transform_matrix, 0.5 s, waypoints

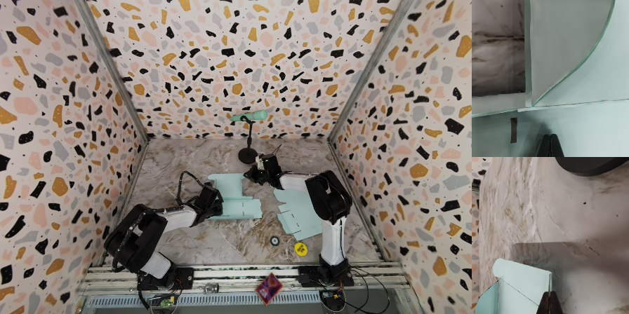R 445 -17 54, 47 66 -59, -2 -66 -75, 0. L 285 125 16, 50 -30 -81, 1 -94 35, 0. Camera -129 63 868, 65 -3 -76, -2 -100 2
right matrix: 0.885 -0.025 0.466 0.445 -0.366 -0.657 0.659 -0.017 0.290 -0.753 -0.591 0.054; gripper: 0.000
left matrix: 0.869 0.006 0.495 0.285 0.179 -0.936 -0.302 0.125 0.462 0.351 -0.815 0.016; gripper: 0.000

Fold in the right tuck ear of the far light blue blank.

right matrix: 0.899 -0.039 0.437 0.445 -0.293 -0.794 0.532 -0.017 0.326 -0.607 -0.725 0.058
left matrix: 0.892 0.013 0.453 0.275 0.166 -0.940 -0.299 0.126 0.421 0.342 -0.840 0.007
